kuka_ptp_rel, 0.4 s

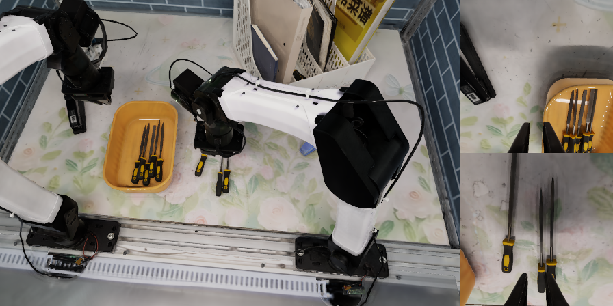R joints 54 109 81 -59 1 54, 210 -12 68, 2 3 -100, 0 -100 -3, 19. L joints -5 92 72 -63 -1 -11, 304 279 118, 12 1 -99, 9 -100 0, 17. Camera -96 -63 710, 43 3 -90, 9 -100 0

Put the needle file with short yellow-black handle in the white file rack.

R: PTP_REL {A1 -0.02, A2 0.00, A3 0.22, A4 -0.17, A5 -0.02, A6 0.01}
R: GRIP(20.4)
L: GRIP(16.5)
